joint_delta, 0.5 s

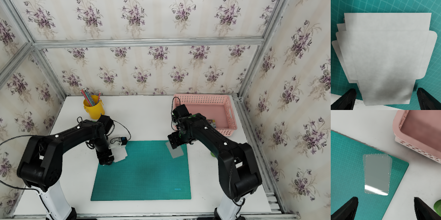R joints 22 101 76 -51 0 1, 344 -154 97, 24 10 -97, 37 -93 -1, 78. L joints -16 108 69 -52 0 51, 312 214 22, -1 0 -100, -92 -39 1, 83. Camera -115 -77 881, 64 0 -76, -1 -100 0

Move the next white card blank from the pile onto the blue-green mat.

R534489455563510521501 L500500500500500500501
